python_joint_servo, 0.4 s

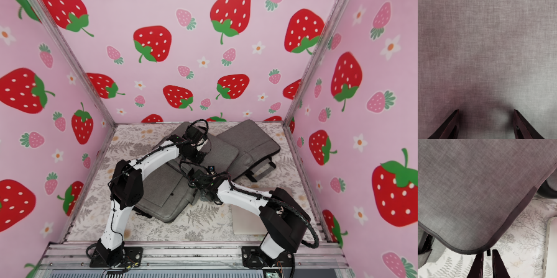R joints 50 92 57 -39 16 46, 246 -85 57, 37 3 -93, 3 -100 -2, 13. L joints -37 130 113 -50 -1 0, 433 -12 80, 33 -22 -92, -59 -81 -2, 60. Camera -92 -88 879, 63 1 -78, 0 -100 -2
right.servo_j([0.879, 1.603, 0.988, -0.682, 0.275, 0.799])
right.gripper.move(0.013)
left.servo_j([-0.644, 2.270, 1.975, -0.871, -0.020, -0.006])
left.gripper.move(0.060)

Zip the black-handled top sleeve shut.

right.servo_j([0.914, 1.751, 1.151, -0.825, 0.423, 1.203])
right.gripper.move(0.008)
left.servo_j([-0.650, 2.276, 1.964, -0.918, -0.013, -0.006])
